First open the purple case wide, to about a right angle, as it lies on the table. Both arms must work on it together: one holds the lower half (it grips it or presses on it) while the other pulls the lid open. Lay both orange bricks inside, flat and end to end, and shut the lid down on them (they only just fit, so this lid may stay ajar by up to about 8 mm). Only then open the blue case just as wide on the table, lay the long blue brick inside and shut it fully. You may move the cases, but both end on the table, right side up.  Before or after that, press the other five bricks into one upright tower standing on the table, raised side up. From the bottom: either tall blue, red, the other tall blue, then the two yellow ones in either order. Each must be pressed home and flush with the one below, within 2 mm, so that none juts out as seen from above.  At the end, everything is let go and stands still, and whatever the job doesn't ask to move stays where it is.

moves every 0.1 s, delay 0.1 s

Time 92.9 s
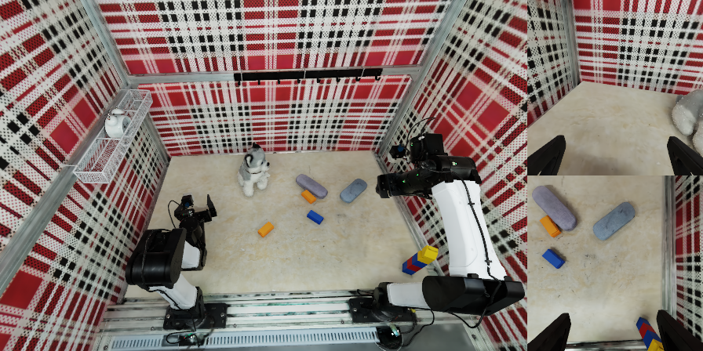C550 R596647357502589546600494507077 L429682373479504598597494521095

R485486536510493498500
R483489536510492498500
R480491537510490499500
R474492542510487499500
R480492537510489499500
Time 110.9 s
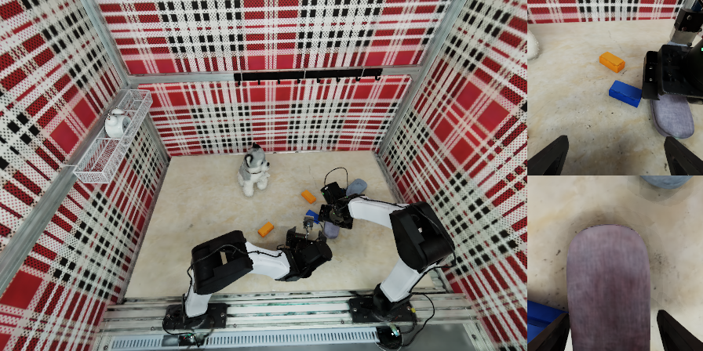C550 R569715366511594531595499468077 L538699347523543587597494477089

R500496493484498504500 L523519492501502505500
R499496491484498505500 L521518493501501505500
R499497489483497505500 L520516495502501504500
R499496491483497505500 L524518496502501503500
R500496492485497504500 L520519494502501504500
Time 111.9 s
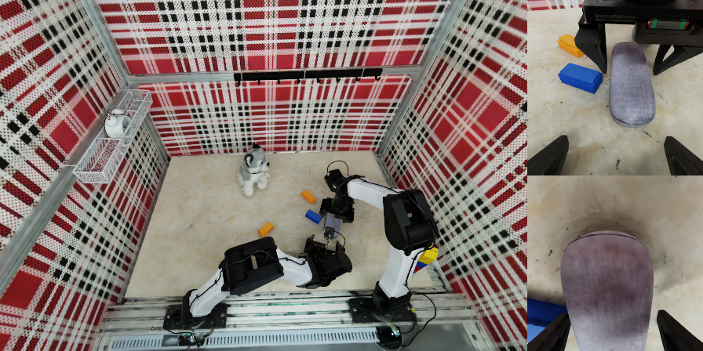C550 R569714368503600505595499468077 L555710342528544585595496470089

R500493502494498502500 L507509498502500503500
R500493502494498502500 L507509498502500503500
R501493501495498502500 L506509498502500503500
R501494500495498502500 L505508499502500503500
R500495498496498501500 L503506499502500503500
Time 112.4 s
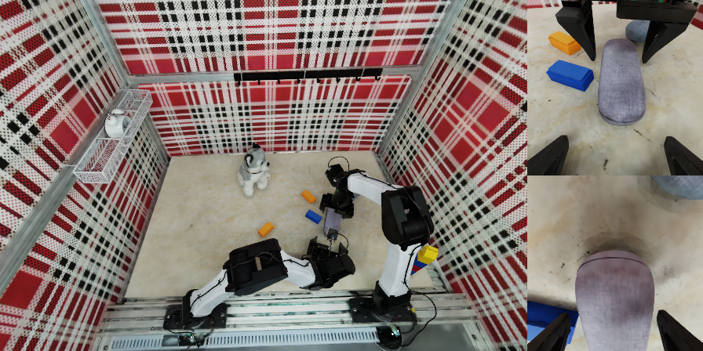C550 R569712372501600503595500467077 L558711342530543585595496469089

R499496496496498501500 L501505500502499503500
R500497495496498501500 L501504500502499503500
R499497496496498501500 L500504500502499503500
R499496497497498501500 L499505500502499504500
R500497497 L498505499502499504500
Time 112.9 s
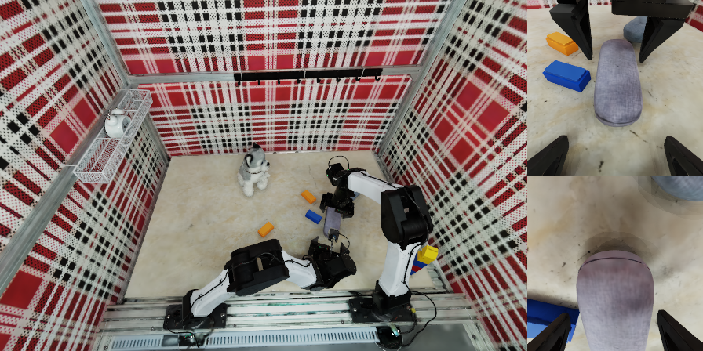C550 R569712372500600501595501468077 L559712342530543585595496469089

R501498497 L498504500501500503500
R501499498 L499502500
hold
hold
hold
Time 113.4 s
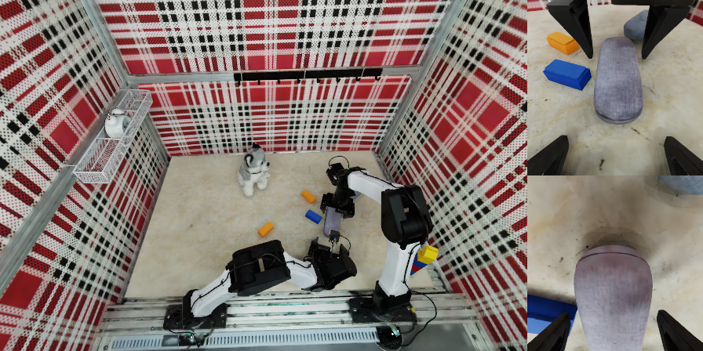C550 R569711370499600499595500469077 L559713341529542586595499469089

hold
hold
L502507506
L505512511500499500500
L506515513
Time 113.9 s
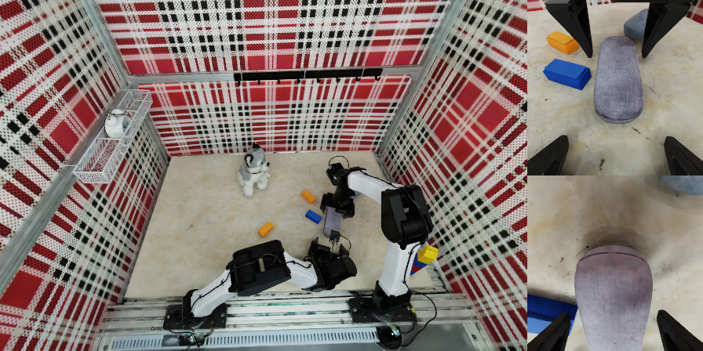C550 R569711371499600499595500469077 L559714342528543586595500469089

L506511515
L505504516
L506499515
L506500512
L505501508
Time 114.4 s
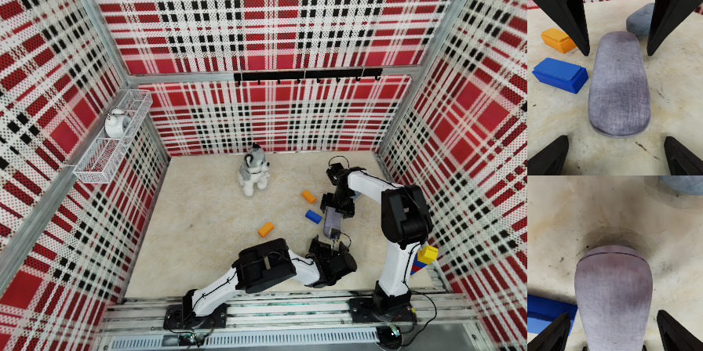C550 R569711371499600499595500469077 L561717346526542587596502471089

L506501508499501498494
L506501509499501498494
L505500509
L503501507
L502501505
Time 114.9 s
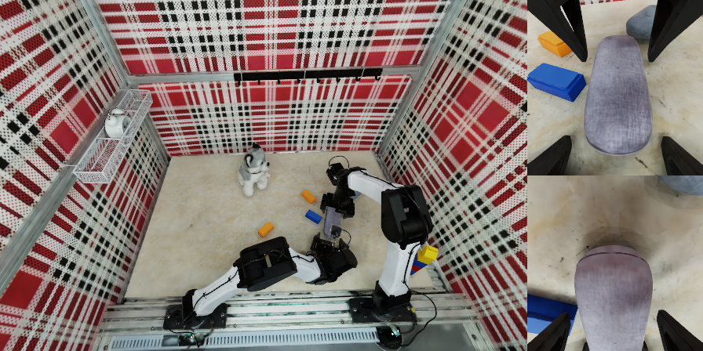C550 R569711371499600499595500469077 L562717349526542587596501471084

L503501504499501498494
L503501503499501497494
L503501503
L502501503
L502500503
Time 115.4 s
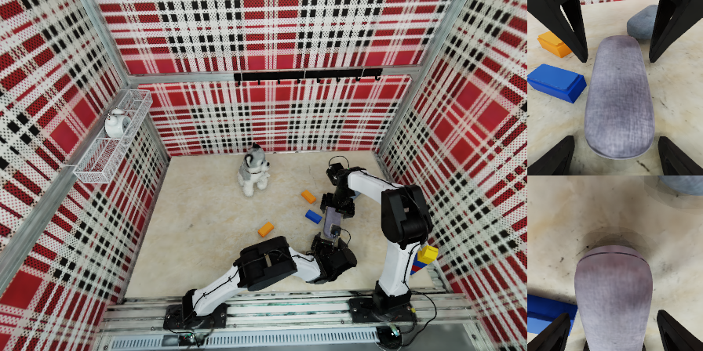C550 R569711371499600499595500469077 L562717349526542587596501471078

L502501502
hold
hold
hold
hold
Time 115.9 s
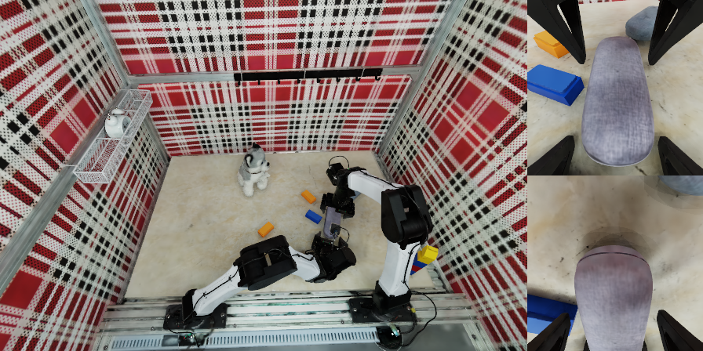C550 R569711371499600499595500469077 L562717350527542587595499470078

hold
L499500499500500501494
L499500500500500501494
L499500500500500501488
L499500499500500501488
L499500500500500501488
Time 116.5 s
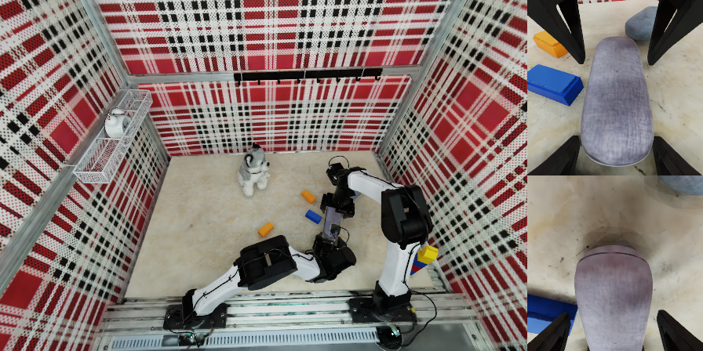C550 R569711371499600499595500469077 L563717350528542586595499470066

L499500500500500501488
L499500500500500501488
L499500500500500501488
L499500500500500501494
L499500499500500501494
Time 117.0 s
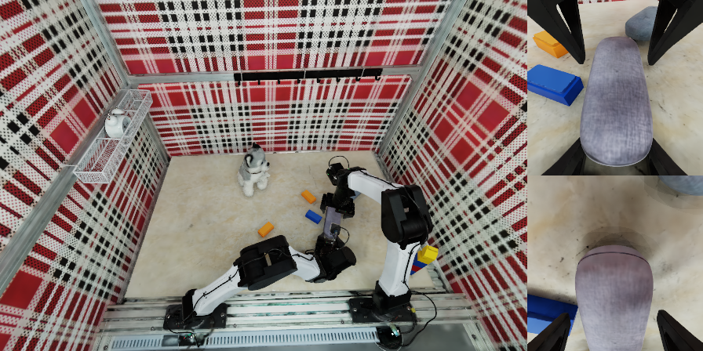C550 R569711371499600499595500469077 L563717350528542586595499470054

L499500500500500501494
L499500500500500501504
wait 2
R500502500
R501505500
R501505500500499500494
R501505499499499500494
R502505498499499499488
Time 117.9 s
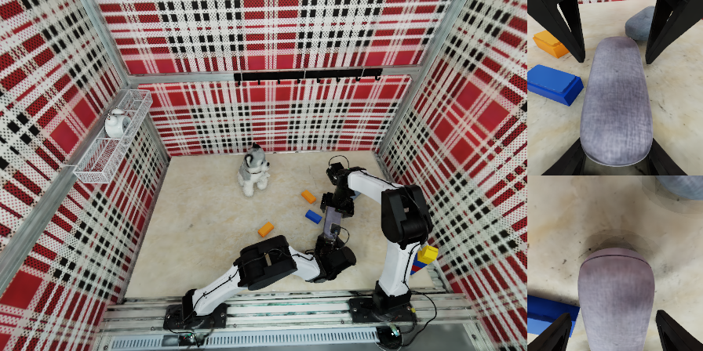C550 R569711371499600500595501469073 L563717350528542586595499470054

R502505497499499499488
R502505497498499499488
R501505497498499500488
R500505497499499500488
R500505497499499500494
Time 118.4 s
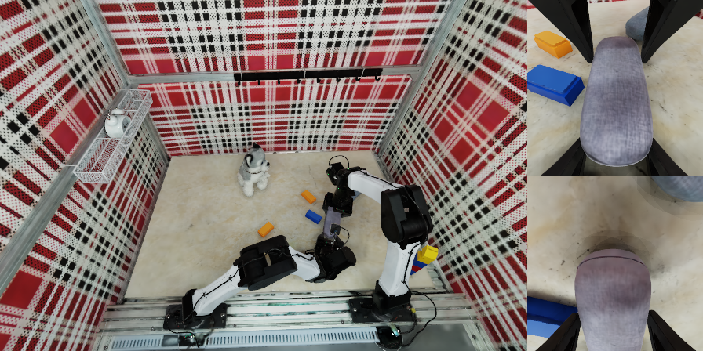C550 R569711371500600500595500469059 L562717350527542587595499470054

R500505497499499500494
R497502499501499505494
R494500500503499509504
R493498500505498515500
R492496500507497519500
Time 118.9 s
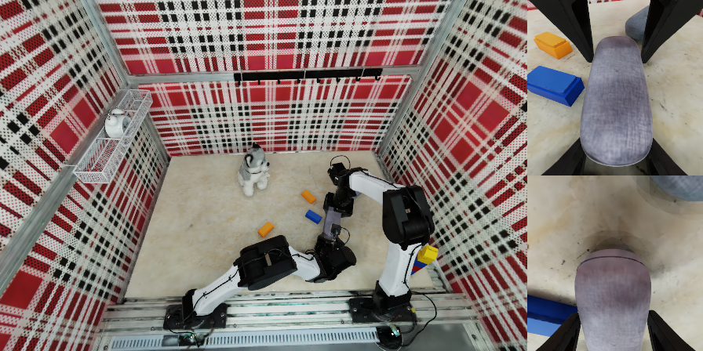C550 R570711371497600502595504469059 L562717350527542587595501470054

R491495499508497522500
R491494499508496523500
R491494499507496524500
R491494499507496524500
R491494498507497525500
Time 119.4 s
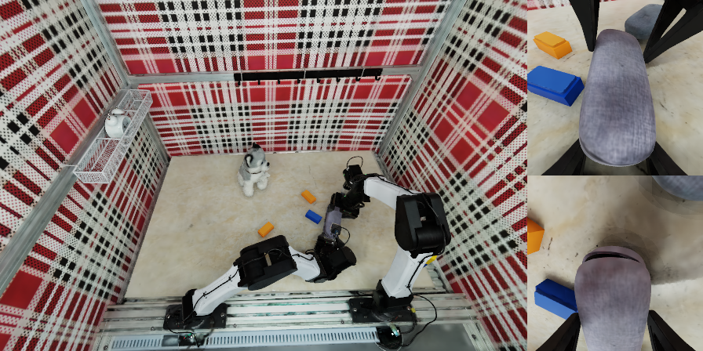C550 R571709371473596510591528471059 L562718350527542586595502469054

R492494498507497525500
R492494498507497525500
R492494498507497525500
R492493497507497526500
R492493497508497526500
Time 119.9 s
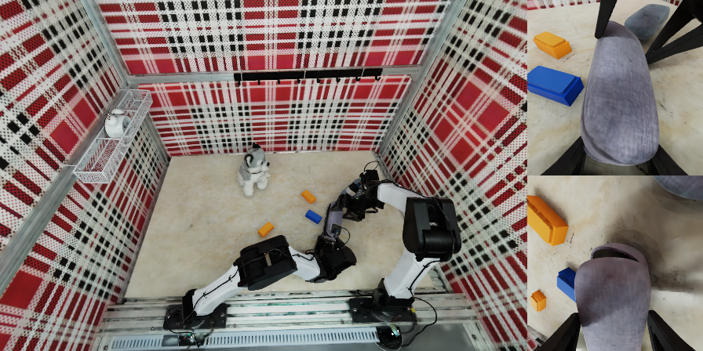C550 R572708370447583518580555476059 L562717350527542586595501469055

R493493497508497526500
R493493496508497526500
R493494496507497527500
R493494496507496527500 L500500500500499498504
R493494495507496527500
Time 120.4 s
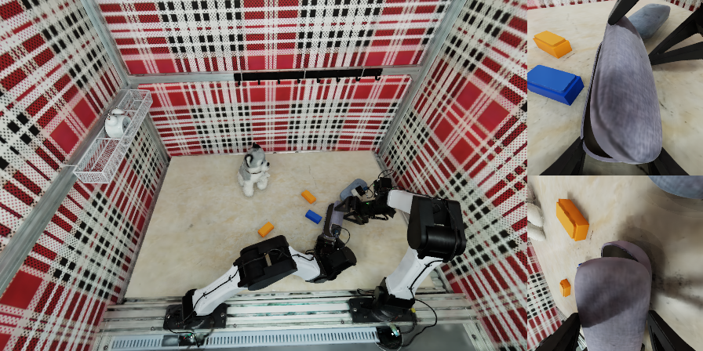C550 R574707370430567524564574480059 L562718350527543586595501470056

R494494494507497527500
R495495494507497527500
R496495494507497526500
R497496493506498524500 L502499500500502500504
R497497493505498522500 L502499500
